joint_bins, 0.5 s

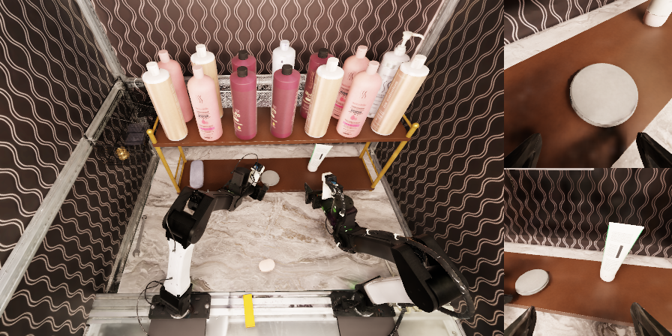R joints 21 80 23 49 10 0, 381 -196 173, 97 18 -15, 18 -98 1, 92. L joints -28 120 66 20 9 5, 471 30 57, 65 -51 -56, -62 -79 0, 90. Camera -122 51 907, 63 1 -78, -1 -100 -2

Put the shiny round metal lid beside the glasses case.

127 128 128 128 127 129 255 126 139 133 134 126 128 251
